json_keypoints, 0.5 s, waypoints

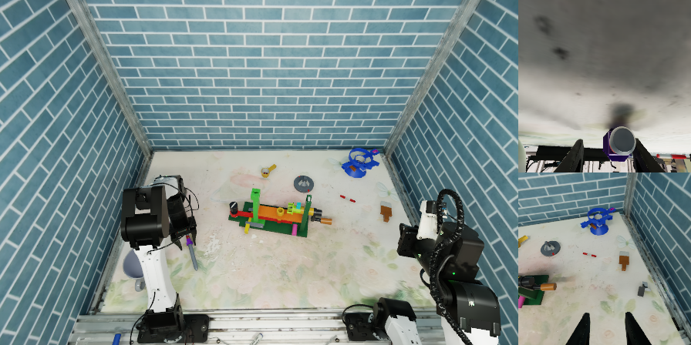R 186 -342 291, 84 -16 -53, -19 -98 0, 32. L 265 310 20, -48 -17 -86, 38 -92 -2, 45. Camera -126 62 903, 64 -1 -77, -1 -100 1
{"right": {"points": [85.8, -322.1, 353.7, 191.0, -316.3, 290.8, 181.0, -367.0, 290.6]}, "left": {"points": [321.9, 331.4, 123.4, 277.1, 280.2, 19.3, 252.3, 340.7, 20.8]}}

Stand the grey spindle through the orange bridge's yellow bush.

{"right": {"points": [85.8, -322.1, 353.8, 191.1, -316.4, 290.9, 181.1, -367.1, 290.8]}, "left": {"points": [326.5, 328.6, 123.4, 287.8, 277.4, 16.8, 262.9, 338.0, 16.9]}}
